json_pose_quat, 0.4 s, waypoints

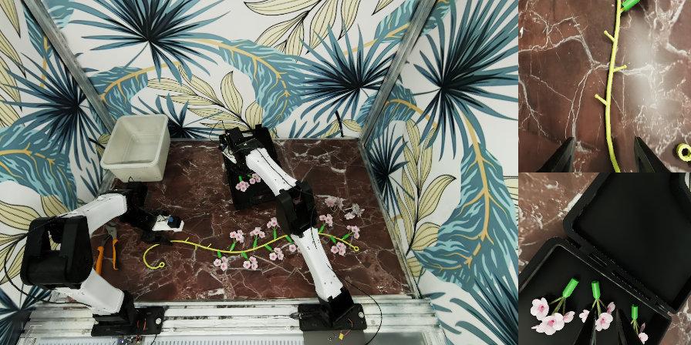R 525 -38 85, 47 2 -88, 72 -59 37, 20. L 254 215 45, -7 -54 -84, -99 14 0, 55. Camera -99 -74 880, 60 -2 -80, -2 -100 1
{"right": {"position": [0.525, -0.038, 0.085], "rotation": [0.100, 0.864, 0.441, 0.219], "gripper": 0.020}, "left": {"position": [0.254, 0.215, 0.045], "rotation": [0.214, 0.630, -0.723, 0.187], "gripper": 0.055}}

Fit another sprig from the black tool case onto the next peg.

{"right": {"position": [0.529, -0.039, 0.074], "rotation": [0.106, 0.864, 0.442, 0.215]}, "left": {"position": [0.252, 0.215, 0.039], "rotation": [0.223, 0.634, -0.715, 0.190], "gripper": 0.056}}
